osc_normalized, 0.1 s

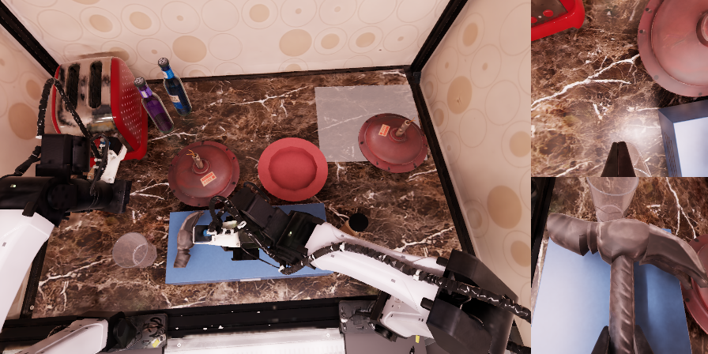R 187 57 128, 10 69 -71, 99 -1 12, 18. L 293 271 174, 35 -8 -93, -21 -98 0, 0. Camera 47 -44 800, 39 -1 -92, -6 -100 -2

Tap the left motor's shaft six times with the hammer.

[0.001, -0.001, -0.006, 0.006, 0.003, -0.002, 1.00, 0.000, 0.000, 0.000, 0.000, 0.000, 0.000, 1.00]
